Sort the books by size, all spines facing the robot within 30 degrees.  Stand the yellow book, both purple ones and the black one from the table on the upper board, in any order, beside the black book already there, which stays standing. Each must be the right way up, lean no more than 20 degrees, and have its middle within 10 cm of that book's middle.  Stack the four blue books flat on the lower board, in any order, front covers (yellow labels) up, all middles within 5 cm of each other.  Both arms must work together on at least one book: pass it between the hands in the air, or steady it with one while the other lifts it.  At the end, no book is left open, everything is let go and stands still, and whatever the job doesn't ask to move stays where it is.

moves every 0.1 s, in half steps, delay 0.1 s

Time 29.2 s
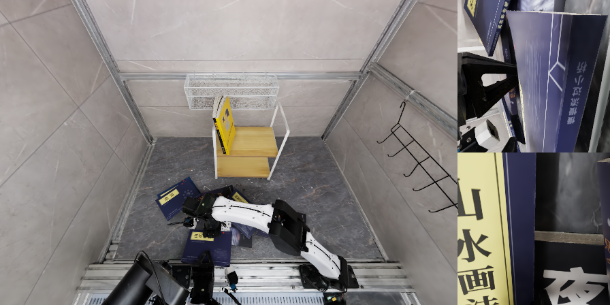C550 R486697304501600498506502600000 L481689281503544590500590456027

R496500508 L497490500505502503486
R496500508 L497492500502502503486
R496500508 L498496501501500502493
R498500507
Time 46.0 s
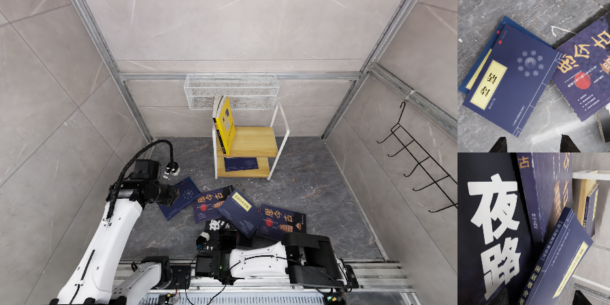C550 R500688307500547588504412547048 L446656326513591540595500468043

R508500504 L499502496
R508502504
R507504502
R506504501
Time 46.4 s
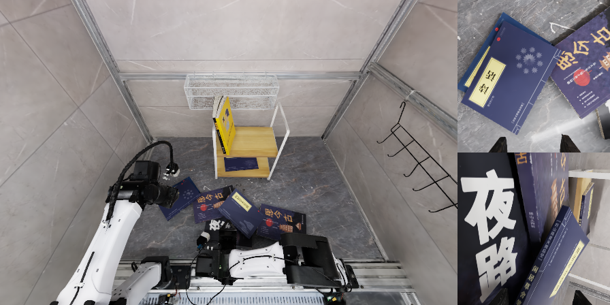C550 R500688308501544590502410544048 L446657325514591539594500467043

R506504501
R504504499
R504502499
hold
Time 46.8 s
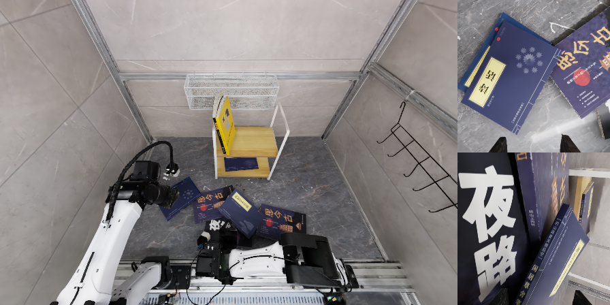C550 R501688308502544590502410544048 L446657325514591539594500467043

hold
hold
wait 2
R503510510
R509520524498504501500
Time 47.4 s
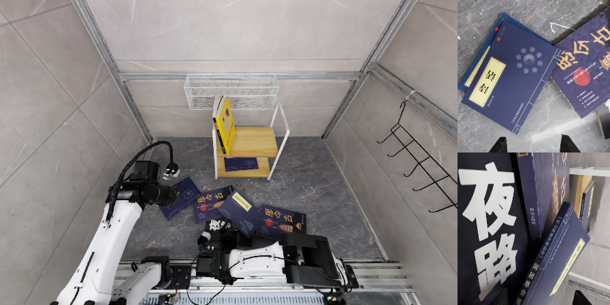C550 R501689308502544590502410544048 L446657325514591539594500467043

R506518536
R497510541
R489504541
R485500540
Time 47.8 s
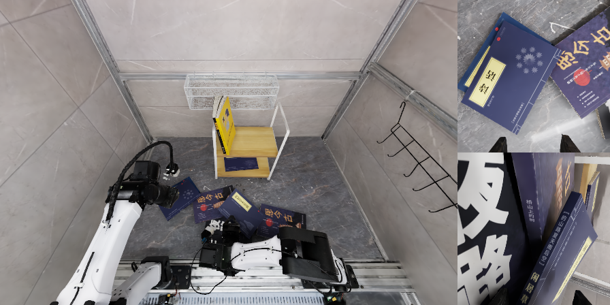C550 R505691314506544590502410544048 L446657325514591539594500467043

R483496539498494504500
R481494540499494506500
R483494526497494505500
R484494515495494507500
